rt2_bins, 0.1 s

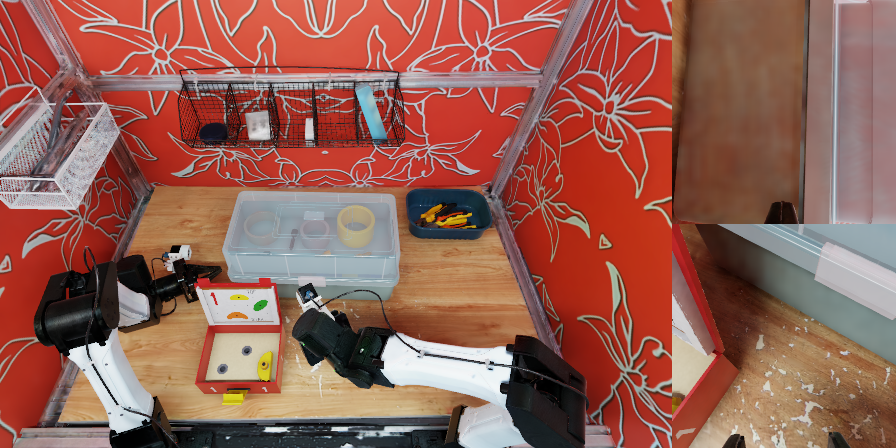R 216 -2 125, 64 37 -67, 51 -86 1, 38. L 383 255 87, 47 -88 -9, 4 -8 100, 0. Camera -132 -56 877, 64 1 -76, 0 -100 -1

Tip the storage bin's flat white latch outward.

0 133 129 132 130 124 116 97 128 128 128 128 128 128 254
